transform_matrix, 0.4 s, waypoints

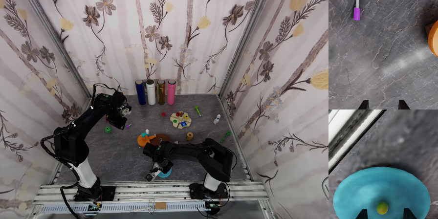R 123 -59 31, 1 0 -100, 69 72 1, 37. L 326 196 156, 3 -2 -100, -51 -86 1, 31. Camera -141 -59 877, 64 -1 -77, -2 -100 0
right matrix: -0.722 0.692 0.012 0.123 0.692 0.722 0.002 -0.059 -0.007 0.010 -1.000 0.031; gripper: 0.037
left matrix: 0.858 -0.512 0.030 0.326 -0.512 -0.859 -0.024 0.196 0.038 0.005 -0.999 0.156; gripper: 0.031

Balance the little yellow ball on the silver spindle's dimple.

right matrix: -0.716 0.698 0.011 0.121 0.698 0.716 0.002 -0.062 -0.007 0.009 -1.000 0.022; gripper: 0.036
left gripper: 0.032
